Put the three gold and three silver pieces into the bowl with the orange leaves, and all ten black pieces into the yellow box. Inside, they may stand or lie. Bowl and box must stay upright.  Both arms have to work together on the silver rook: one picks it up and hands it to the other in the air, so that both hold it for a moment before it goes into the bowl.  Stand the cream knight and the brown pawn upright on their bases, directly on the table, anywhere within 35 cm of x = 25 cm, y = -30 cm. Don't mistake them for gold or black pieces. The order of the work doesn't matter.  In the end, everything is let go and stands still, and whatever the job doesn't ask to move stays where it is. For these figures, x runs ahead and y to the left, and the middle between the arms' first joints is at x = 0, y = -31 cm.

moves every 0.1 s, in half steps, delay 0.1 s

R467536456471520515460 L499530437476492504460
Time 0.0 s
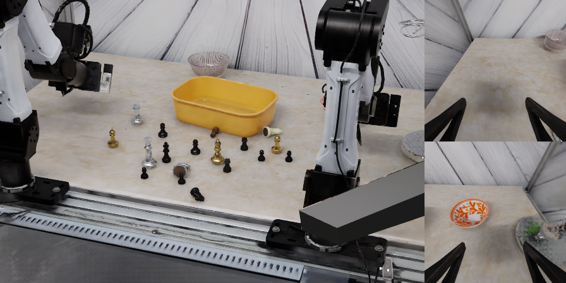C528 R581658582536545582592494462096 L421661632507548588599508488096

R435572413442538529460 L497558374452484509460
R386564401426544535460 L516538331448486508460
R363542403419546535474 L525512321450488508470
R349512418419546540483 L529496322451490505478
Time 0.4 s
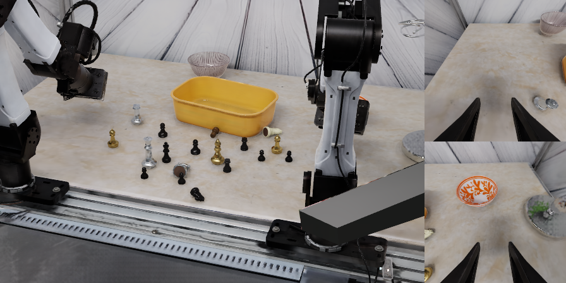C528 R563664575534570563589497455036 L428661613508561579599506485034

R343498418416548545500 L525498321448488508493
R347502417411552549500 L528500324440490511500
R347506412408554552500 L529500326439490513500
R344506416413552555500 L529498326440490515500
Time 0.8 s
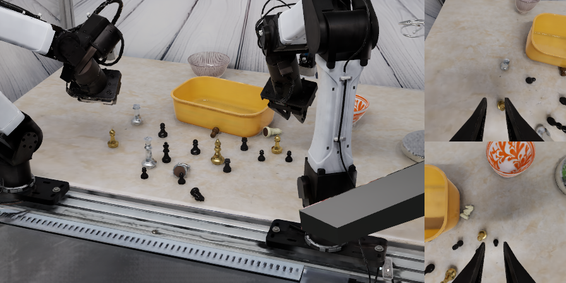C528 R538660575522590537584502445032 L440657590514575564597501477028

R341500423418548557500 L530492328444490516500
R346498428431540550500 L547486334453494511500
R352498436439532543500 L568480340460496502500
R385498439453522530500 L563516363470498500500
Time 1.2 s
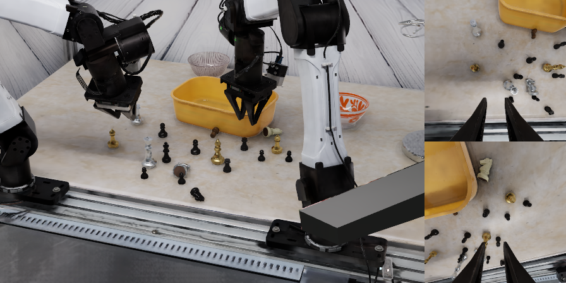C528 R512660572498600506572505431032 L453654563516589542595498468028

R412494451466514519500 L555550387477498502500
R456494461476510509500 L509574443487494511500
R482494473482506504500 L483578487497490514500
R497498480487504498500 L474552509500490513500
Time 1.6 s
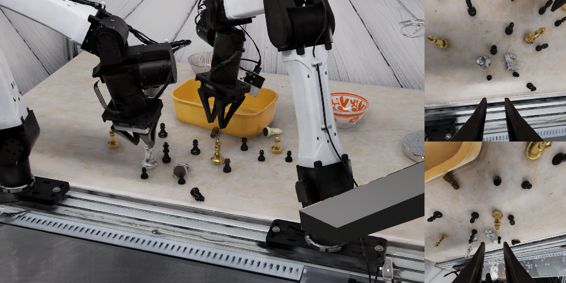C528 R498659567486599494567505426032 L461663545514594531594498465028

R502502482489504498500 L480526509503492508500
R503502484490502495500 L492506507501494504500
R503502484490502495500 L491504505
R502502487490502497500 L488504507501496504500
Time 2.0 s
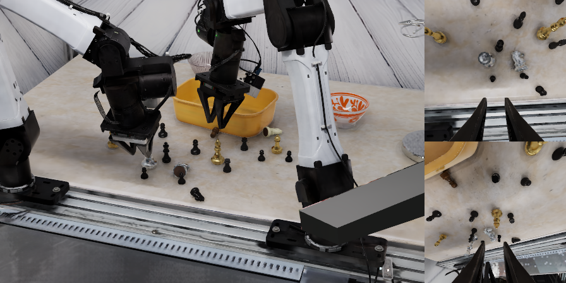C528 R498659566486599492567503425032 L460666546513594531594499466028

R501500491493500498500 L488504507502496506500
R500500494 L488504507502498506500
L489504504
L491504503
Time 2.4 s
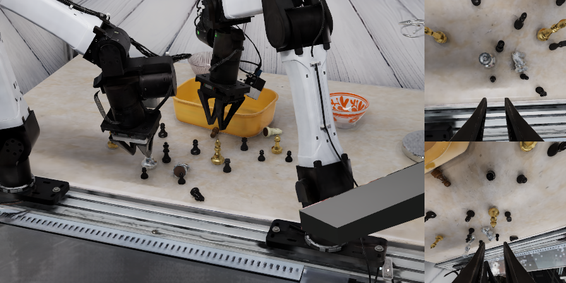C528 R499659565487599489566500425032 L460666546512594531594499467028

L492502503
L492502503
L495500504
L497500503
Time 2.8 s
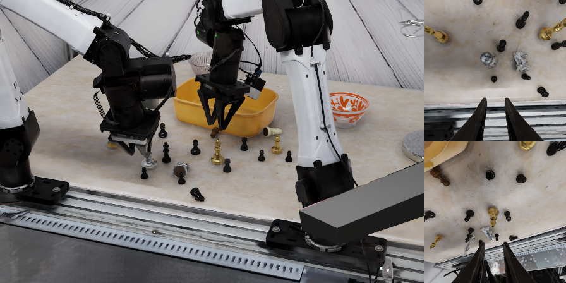C528 R499659565487599488566500425032 L460666546511594532595500467028

hold
hold
hold
R505522513504498499500 L507518508
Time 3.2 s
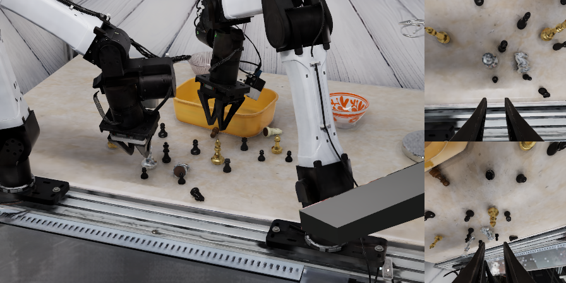C528 R499659565487599488566500425032 L459666547511594532595500468028

R511544526508496497500 L514536514499504498500
R513554525506498498500 L515544518
R515558518 L519538519501506496500
R507548508502502499500 L526526512499506492500
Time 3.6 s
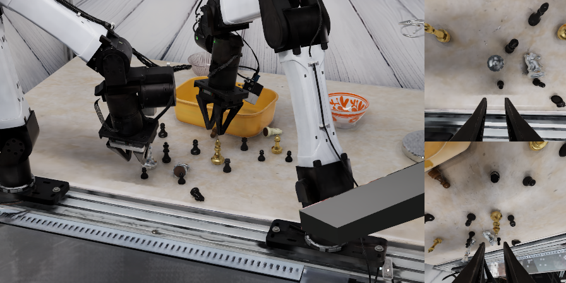C528 R498664567487599489567500426032 L457672549506594532595504469028

R501538504 L525522510499504492500
R500534500500502500500 L521520505500504494500
R504534499 L518518504500504494500
R507532495 L516518503500504494500
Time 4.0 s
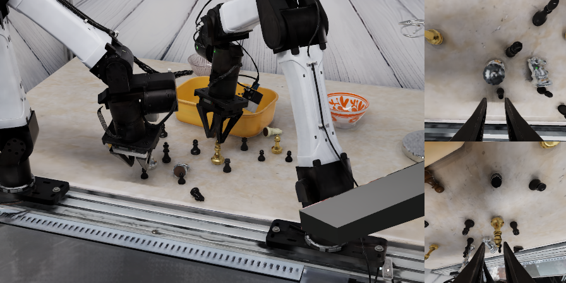C528 R498668567487599490567501426032 L459676551507594533595504469028

R508530493 L514516503500504494500
R508520493 L514514503
R507514495 L513514502499502496500
R508508497 L513510500
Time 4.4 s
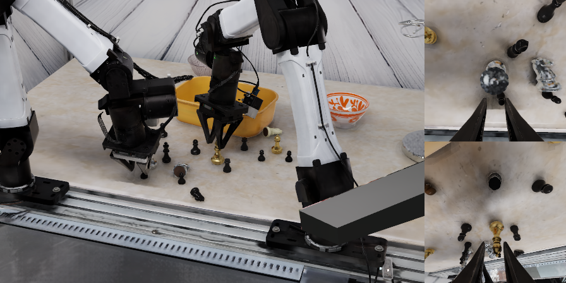C528 R498671567487599489567501426032 L458679552507594533595504469028

R506504500 L510508498
R508504497 L512502498500500494500
R508504497 L514496497500500494500
R508504497 L514494497500500494500
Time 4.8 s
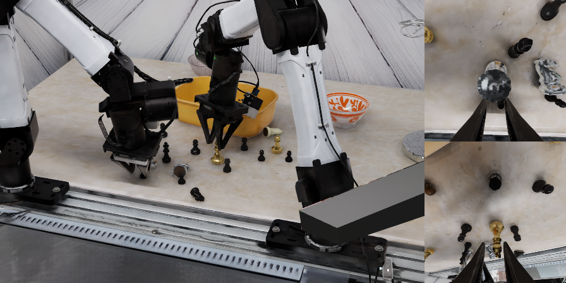C528 R498671567487599489567501426032 L458680552507594533595504469028

R508504497 L514494497
R508504497 L514494497
R506504498 L514494497
R505504496 L514494497
R503502497 L514494497
L515494499
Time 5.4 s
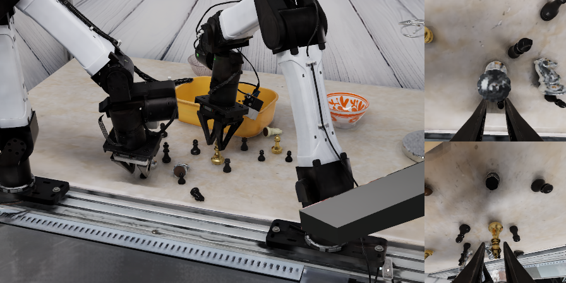C528 R498672566487599489567500425032 L459680552507594533595504469028

L513494500
R499498503 L511496500
R499496503 L508496499
L508496499
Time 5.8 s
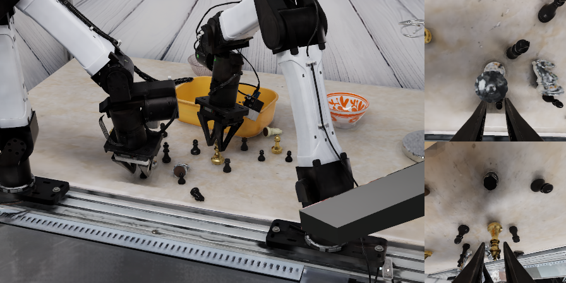C528 R498672566487599488566500425032 L459680552508594533595502469028

L506496500
L504496501
hold
hold
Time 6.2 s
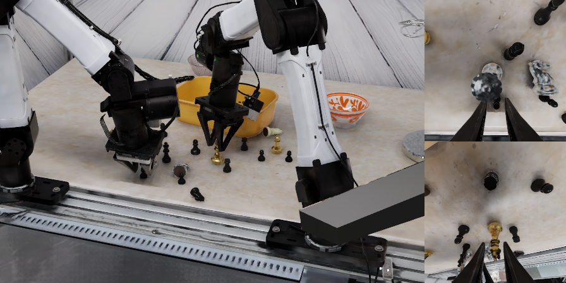C528 R498672566487599489566500425032 L460680552509594533595501470028

hold
R501498502500498500468 L499500498500500500472
R501498502500498500468 L499500498500500500472
R501498502500500500488 L499500498500500500490
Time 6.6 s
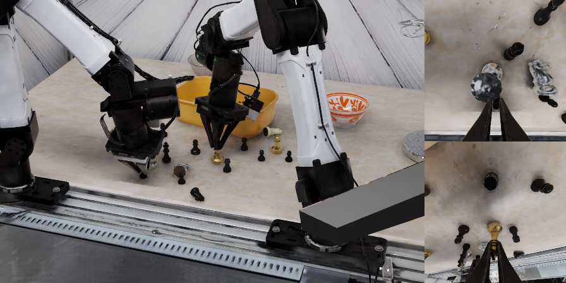C528 R498672566487599489566500425013 L460680552509594533595501470010

R500498500500500500489 L498500501500500500492
R500498500500500500489 L500500500500500500492
L497500499500500500492
R522460503502494493490 L476462498498504511492
R544424503503488486490 L454426497497508522492
R582396539514488480490 L488378507497516514492
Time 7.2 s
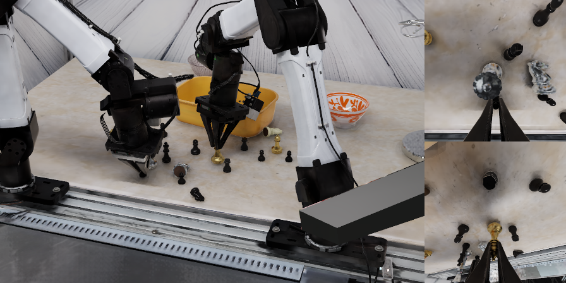C528 R499670566488599488567499426013 L460677552509594533595502469009

R615386565525488474490 L519356517495522504492
R642396593537490466490 L545384565496522499492
R652412605543490459490 L556418608497522499492
R656432610545488454490 L548472640498522507492
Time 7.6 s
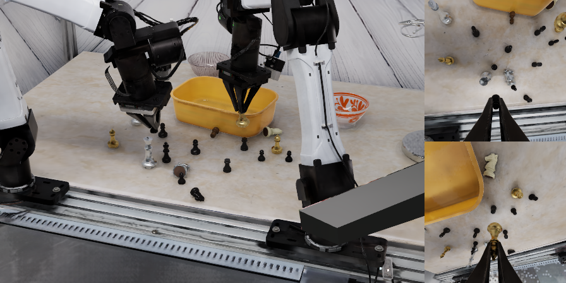C528 R514654579497600502568503426013 L467653559517593533594495465009

R658440615548486451490 L550510650498526513492
R662458620552488449490 L552528649496530512492
R662468627554488449490 L559526651495530508492
R660488621548490451490 L562522650493530505492
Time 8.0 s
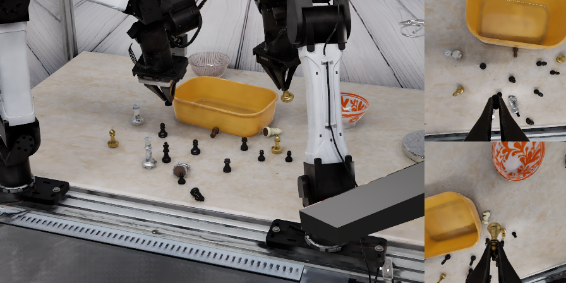C528 R539649593517596521570503429013 L473653585512594531593501463009

R658504609543492453490 L564520649493530505492
R641520596534494460490 L567522652494528502492
R622536586528496466490 L568524654496526501492
R586554569521496475490 L576538658502522495492
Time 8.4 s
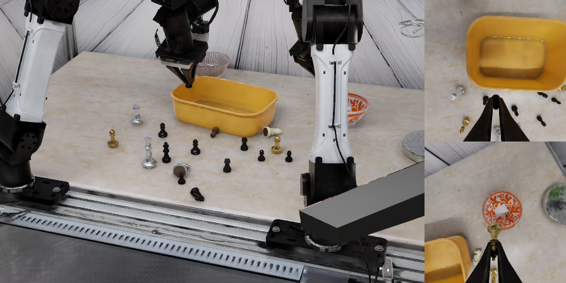C528 R565650607534586538571503430012 L486654616515594530589500455009

R561572552515496482490 L578554659507518491492
R537570538510496488490 L556590609502514495492
R523560534509498490490 L531620563496512501492
R513544529508498493490 L510612516493510505492
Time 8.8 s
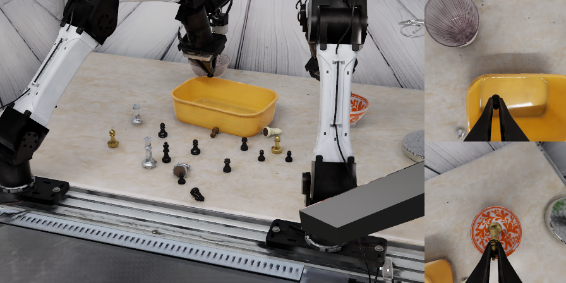C528 R571660611537583541572502431012 L495663637518593533588500452009

R510536522508500493490 L510586505496508501492
R510536511504500494490 L506566498496506499492
R510540505 L506560498496506499492
R509534507 L503554497496506499492
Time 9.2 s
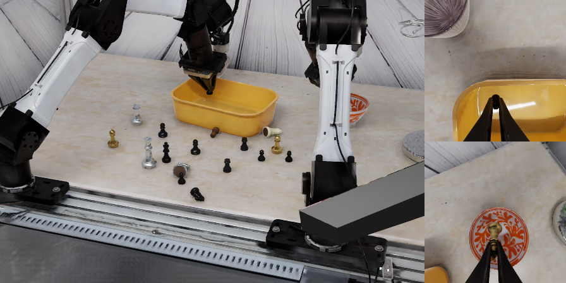C528 R571663612538582542572503431012 L495671637517593531587501451009

R509528507 L505548496496506501492
R510520509 L505542496496504501492
R510518509 L506536498496504499492
R509518507 L504536499496504499492
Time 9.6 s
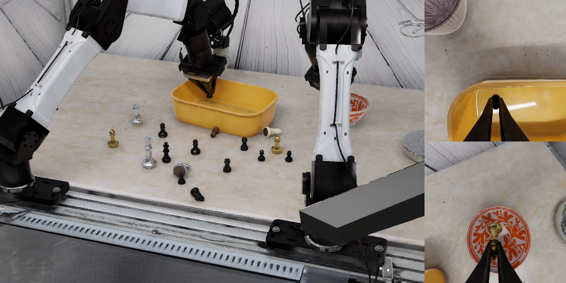C528 R571664612538582543572503431012 L494673637517593531587501451009

R509518507 L504536499496504499492
R508518505 L503534497496504501492
R508512504 L501524496
R505502502 L501510497
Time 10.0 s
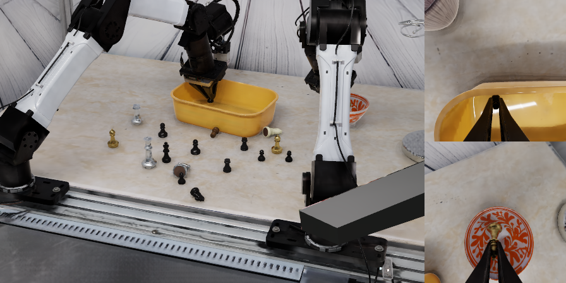C528 R572667613538582543573502431012 L495677637517594530587500450009

R503496503
L501494502
L500496500
L500496500
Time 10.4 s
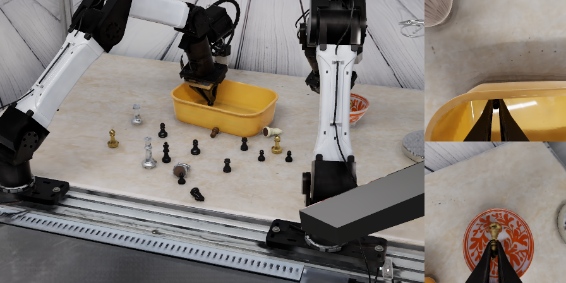C528 R573667613540581543572501431012 L495678637517594529586500449009

L500496500
L498496501
L498496501
L500496500
hold
L500496500
R499498498498500501514 L500496500500500500514
R500498500498500501513 L500496500500500500514
R500498500498500501511 L500496500500500500512
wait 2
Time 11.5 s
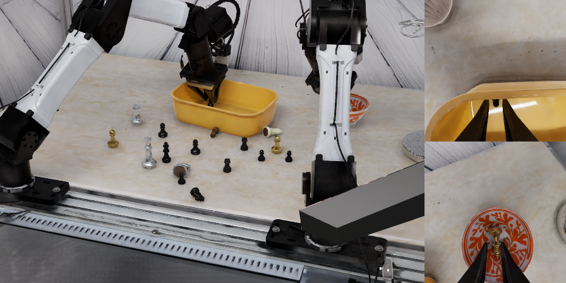C528 R573667613540581543572501431024 L495678637517594529586500449021

hold
hold
L500496500
R481476490499492503500 L504460488501508497500
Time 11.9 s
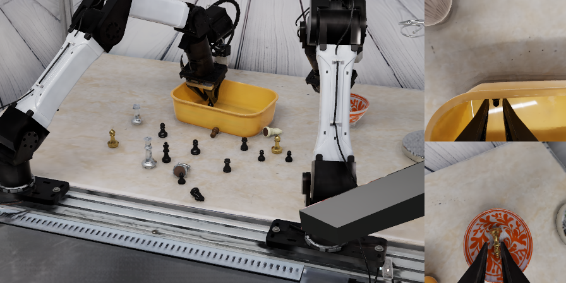C528 R573666613540581543572501431024 L495678636517594529586500449021

R464450477497484503500 L508422474501514497500
R435444445494468506513 L503388433504526494518
R415436416493454509513 L501356402507536491518
R391456380486438514507 L497362363510548488510
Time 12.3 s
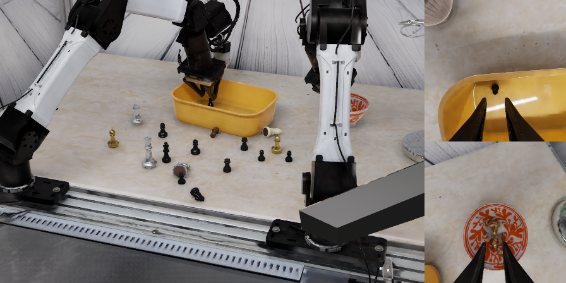C528 R568662606535584542578499438036 L493669629518595527582500443038

R382484362478426514500 L498384346510554488500
R384508355475424513500 L492440335507556491500
R386516354473424514500 L491478338508554493500
R388518370481430511500 L482524338505548496500
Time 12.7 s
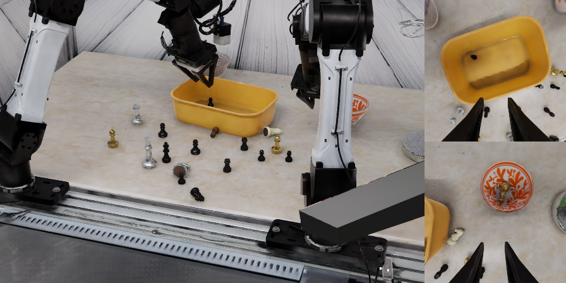C528 R555661587518589541593498462036 L490654606528593524566500425038

R392520382489438510500 L477550340503542497500
R414544403490456508500 L479576376500530500500
R438568422489472504500 L484594408499518503500
R469570460492486503500 L500582460500508500500
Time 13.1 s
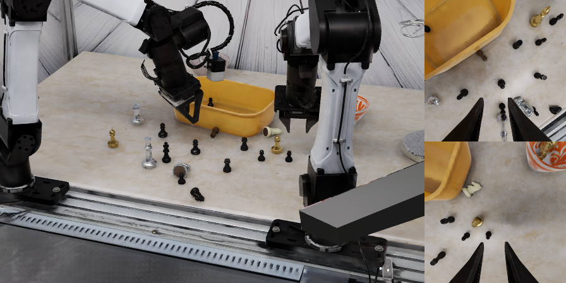C528 R541666569505594535599499489036 L484665579527595515547501412038

R484564485497492503500 L508566493
R490550502 L517548511502498493500
R491542503503496503500 L515542512
R489532504504496505500 L512536509
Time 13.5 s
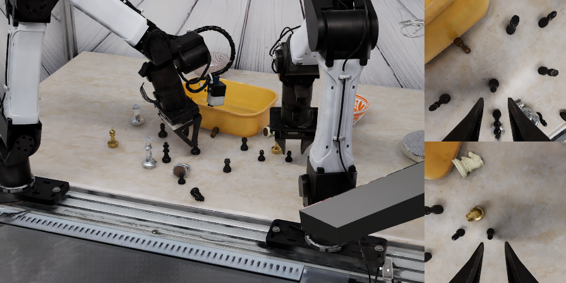C528 R539676566504595531600498493036 L484675575527595514544500410038

R489526506504498505500 L510532509
R490514512506498504500 L515520512502498495500
R489504517508496504500 L520508514502498495500
R490498512506498504500 L515504512
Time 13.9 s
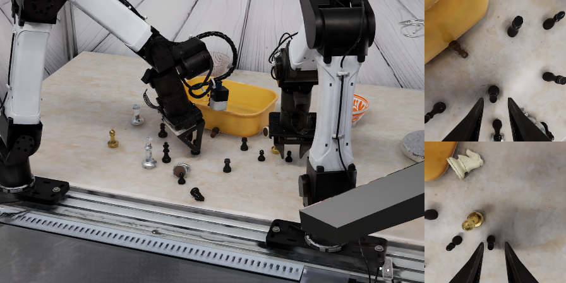C528 R539678568504595532600498493036 L485677576528595514544501410038

R491498510506498504500 L512504510
R489498506504498505500 L510502511
R489496506504498505500 L510502509
R489496504504498505500 L510502509
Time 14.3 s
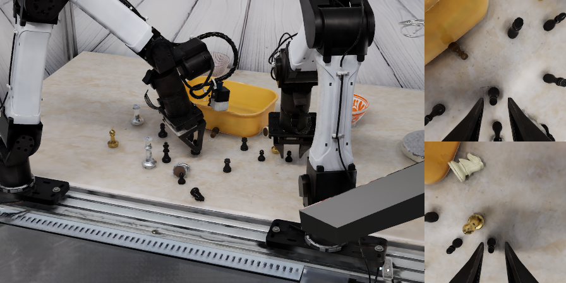C528 R539679569504594533600498493036 L486678576529595515544501410038

R491496503504498505500 L510502509
R491496503 L509500507
R494498502 L506500506
R496498499 L503498503
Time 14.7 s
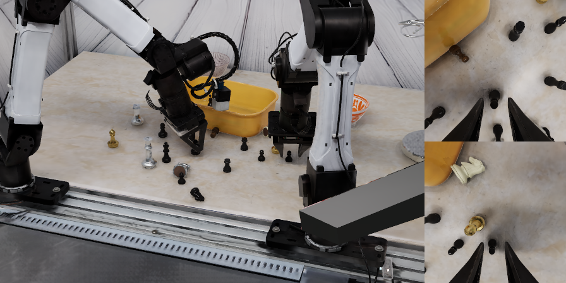C528 R539678569503594534600499493036 L487678577529594515544501410038

hold
hold
hold
hold
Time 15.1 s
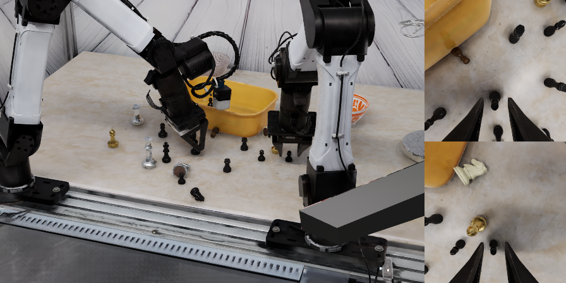C528 R538678570502594535600500493036 L487678577530594515545500410038

hold
hold
hold
hold
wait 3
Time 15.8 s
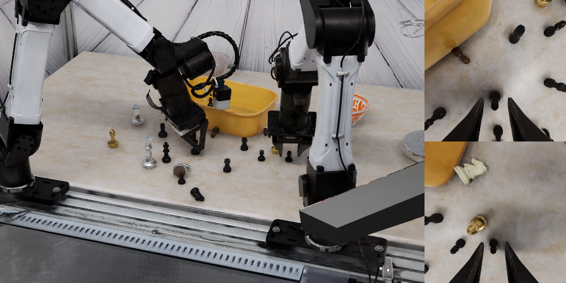C528 R538678569502594535600500493036 L487678577530594515545500411038

R502502499499500498464 L498502501500500500461
R502502499499498498464 L500500500500500500461
R500500500500498500484 L500500500500500500482
R499502498498500501493 L500502500500500500490
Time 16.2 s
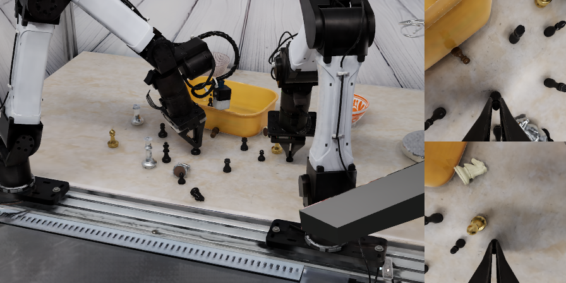C528 R538678569502594535600500493008 L487678577530594515545500411011

R499502498500500500493 L500500500500500500490
R500500500500500500493 L500500500500500500490
L486474497496506506490
L472448493490510514490
L482414532491510512490
L497390569494510506490
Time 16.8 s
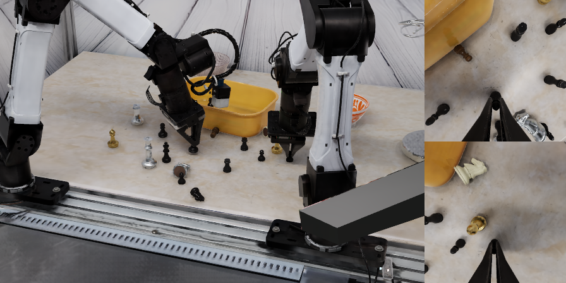C528 R538678569502594535600500493008 L486673579526596512544500410011

L510390611497510499490
L512414628498510501490
L510470635495510504490
L511504636496510506490
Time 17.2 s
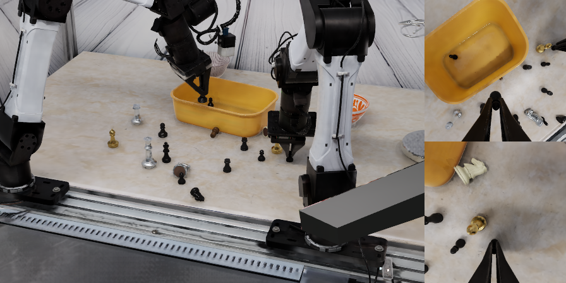C528 R538678569502594535600500493008 L492654605532593518547501411011

L518536634499510503490
L523552630504508499490
L517574588500508500490
L509588550499508503490
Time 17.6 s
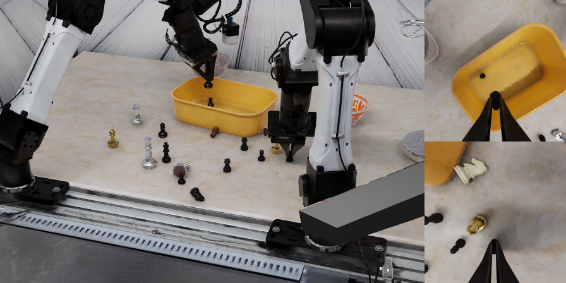C528 R538678569502594535600500493008 L494660626532593519548502412011

L507576514496508501490
L511554502499508498490
L507542491497506499490
L502542487496506501490
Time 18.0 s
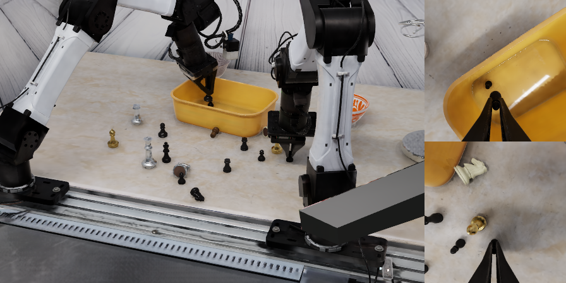C528 R538678569502594535600500493008 L494671631530594518548501412011

L502534487496506501490
L502528489496506501490
L504522488496506501490
L504520488496506501490
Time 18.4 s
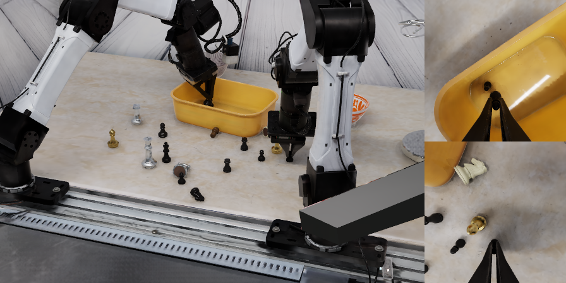C528 R538678569502594535600500493008 L494673631530594518548501412011

L504520488496506501490
L504520488496506501490
L502516489498506501490
L501512491
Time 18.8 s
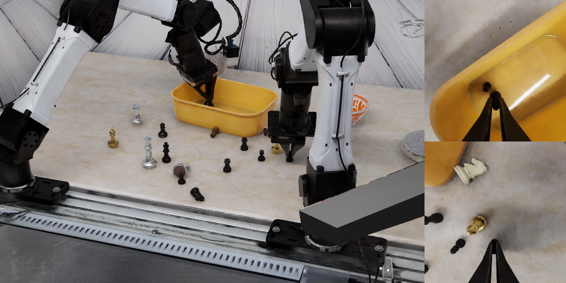C528 R538678569502594535600500493008 L494674630530594517547501412011

L501504496
hold
L501496502
hold
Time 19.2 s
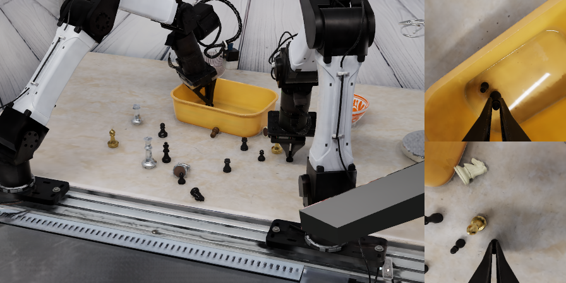C528 R538678569502594535600500493008 L494676630530594516545500411011

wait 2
R503462486491506499493 L500498500500498500514
R507422472483510495493 L500498500500498500514
R499386515490520497493 L500498500500498500512
R488374562499528496493
